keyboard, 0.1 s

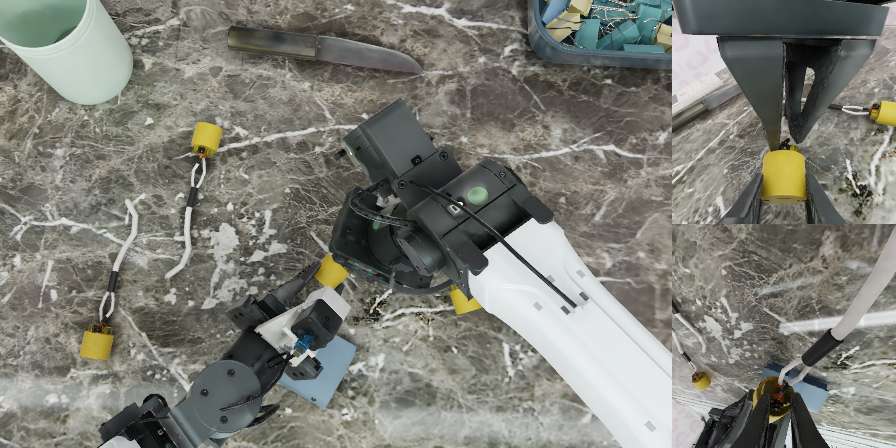R 32 669 75, -37 93 -6, 87 33 -37, 17. L 1 684 49, 60 34 73, 69 24 -68, 31. Camera 768, 2 99 16, 100 -2 0

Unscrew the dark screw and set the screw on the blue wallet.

R> d1 r1 w1 k2 e6 l1 z6 L> x31
